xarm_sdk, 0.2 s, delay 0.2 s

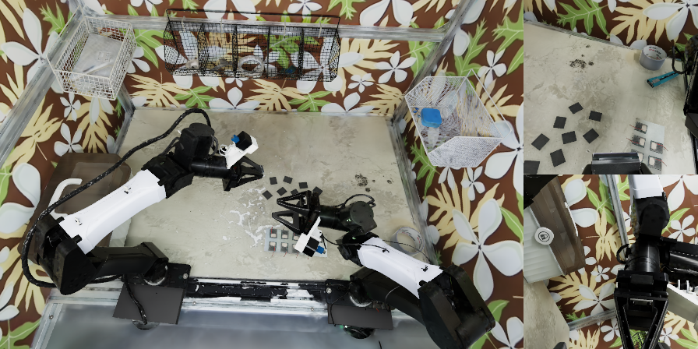R 136 -42 272, 0 99 16, 27 -16 95, 49. L 230 24 286, 22 -89 -40, -95 -29 13, 22. Camera -169 -16 926, 52 3 -85, 9 -100 2
right.set_servo_cartesian([135.5, -41.7, 271.8, 80.2, -15.4, -177.4])
right.set_gripper_position(458)
left.set_servo_cartesian([229.9, 24.3, 285.7, 162.5, -65.1, -57.1])
left.set_gripper_position(205)

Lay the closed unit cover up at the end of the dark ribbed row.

right.set_servo_cartesian([136.3, -41.8, 273.3, 80.2, -15.3, -177.4])
right.set_gripper_position(456)
left.set_servo_cartesian([340.4, 75.7, 194.4, 190.1, -31.6, -76.2])
left.set_gripper_position(85)
